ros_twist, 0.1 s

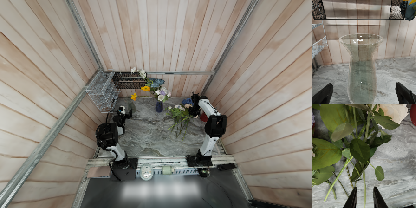R 374 -310 129, 1 -1 -100, -47 -88 0, 23. L 441 333 166, 98 -19 -2, -19 -98 0, 93. Camera -110 63 897, 64 -2 -77, -3 -100 1

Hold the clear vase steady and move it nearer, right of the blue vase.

right_twist: {linear: {x: 0.000, y: 0.000, z: 0.000}, angular: {x: 0.00, y: 0.00, z: 0.00}}
right_gripper: {position: 0.024}
left_twist: {linear: {x: 0.099, y: -0.016, z: 0.000}, angular: {x: 0.00, y: 0.00, z: 0.00}}
left_gripper: {position: 0.094}
